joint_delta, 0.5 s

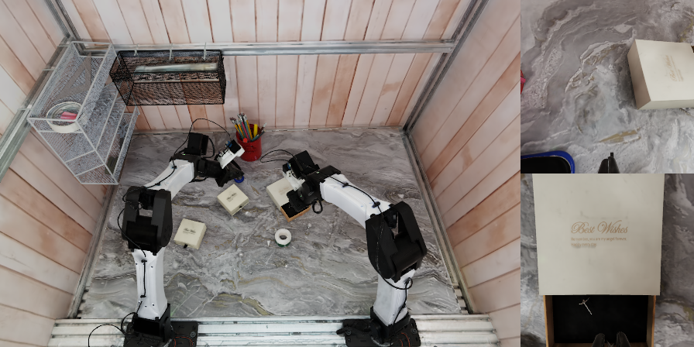R joints 28 110 82 -42 0 -2, 384 -103 69, 27 16 -95, 50 -87 0, 10. L joints -10 127 95 -28 47 35, 485 92 85, 21 -78 -59, -88 -41 23, 0. Camera -105 7 968, 56 1 -83, -1 -100 -2

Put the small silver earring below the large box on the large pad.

R497532483548499498497 L496502502499500500500
